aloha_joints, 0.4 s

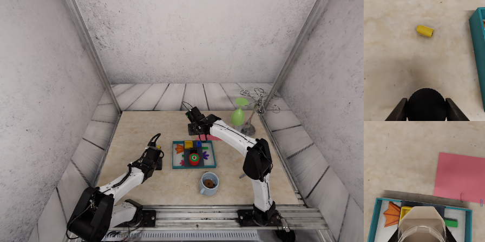R joints 41 119 109 -51 16 28, 428 -5 170, 56 10 -83, 15 -99 -2, 40. L joints -24 67 28 -15 -14 -19, 281 230 65, 62 1 -78, 1 -100 -1, 43. Camera -144 76 886, 67 0 -74, 0 -100 0
[-0.417, 1.175, 0.492, -0.255, -0.252, -0.329, 0.45, 0.713, 2.071, 1.909, -0.884, 0.275, 0.484, 0.42]

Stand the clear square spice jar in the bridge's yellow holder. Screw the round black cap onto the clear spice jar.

[-0.417, 1.175, 0.494, -0.259, -0.253, -0.331, 0.00, 0.792, 2.127, 1.926, -0.906, 0.384, 0.645, 0.00]
